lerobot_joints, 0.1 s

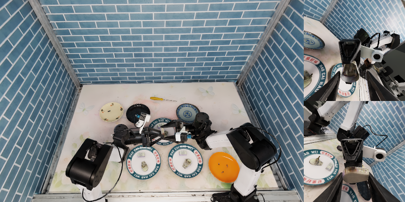R joints 24 106 40 64 -67 -47, 294 -11 168, 0 100 -1, 72 1 70, 53. L joints -24 106 37 74 65 -49, 281 7 171, 1 -100 2, -70 1 71, 58. Camera -78 74 899, 61 -5 -79, -10 -99 -1
{"right_j1.pos": 23.6, "right_j2.pos": 106.0, "right_j3.pos": 40.2, "right_j4.pos": 63.5, "right_j5.pos": -66.9, "right_j6.pos": -46.5, "right_grip.pos": 57, "left_j1.pos": -24.4, "left_j2.pos": 106.4, "left_j3.pos": 36.8, "left_j4.pos": 73.7, "left_j5.pos": 64.7, "left_j6.pos": -49.1, "left_grip.pos": 62}

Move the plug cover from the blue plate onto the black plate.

{"right_j1.pos": 23.6, "right_j2.pos": 106.0, "right_j3.pos": 40.2, "right_j4.pos": 63.5, "right_j5.pos": -66.9, "right_j6.pos": -46.5, "right_grip.pos": 50, "left_j1.pos": -24.6, "left_j2.pos": 108.0, "left_j3.pos": 37.2, "left_j4.pos": 73.6, "left_j5.pos": 64.3, "left_j6.pos": -49.0, "left_grip.pos": 62}
